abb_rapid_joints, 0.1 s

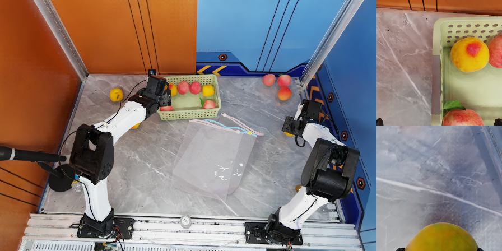R joints -18 107 65 -16 0 1, 425 -441 59, 52 -15 -84, -31 -95 -2, 53. L joints -22 115 88 -19 -20 -19, 517 156 141, 73 8 -67, 10 -100 -1, 87. Camera -99 -11 933, 51 3 -86, 3 -100 -1
T_ROB_R: MoveAbsJ [-18.0,106.5,64.7,-16.1,-0.4,0.7], vmax, fine, tool0;
T_ROB_R: g_MoveTo 53.0;
T_ROB_L: MoveAbsJ [-22.0,114.8,87.9,-19.3,-20.0,-19.5], vmax, fine, tool0;
T_ROB_L: g_MoveTo 86.8;

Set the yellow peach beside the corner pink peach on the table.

T_ROB_R: MoveAbsJ [-18.4,109.5,66.5,-13.0,1.1,0.4], vmax, fine, tool0;
T_ROB_R: g_MoveTo 48.6;
T_ROB_L: g_MoveTo 87.1;
